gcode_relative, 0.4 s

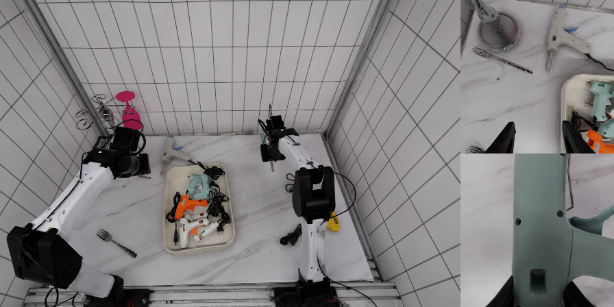R 518 -238 97, 41 2 -91, 8 -100 2, 44. L 383 259 214, 55 9 -83, 17 -99 0, 51. Camera -134 -61 891, 65 0 -76, -1 -100 -1

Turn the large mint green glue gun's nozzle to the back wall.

T1 G91 G1 X26.7 Y3.8 Z-31.1 A0.0 B-0.4 C-1.7 S0.0
T2 G91 G1 X0.0 Y0.0 Z0.0 A0.0 B0.0 C0.0 S51.8
